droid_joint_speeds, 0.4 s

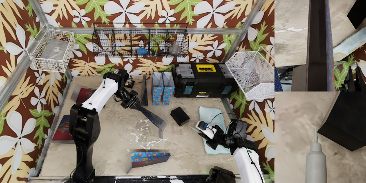R joints -21 47 30 -43 -37 -69, 220 -275 116, 57 43 -70, 77 -58 27, 17. L joints -22 117 107 -76 47 -61, 336 46 182, -22 -68 -69, 66 -63 41, 20. Camera -107 68 878, 62 -1 -78, -1 -100 0

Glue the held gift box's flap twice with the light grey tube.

[0.04, 0.47, 0.18, 0.39, 0.17, 0.42, 0.86, -0.05, 0.04, 0.11, 0.04, -0.04, -0.24, 0.83]
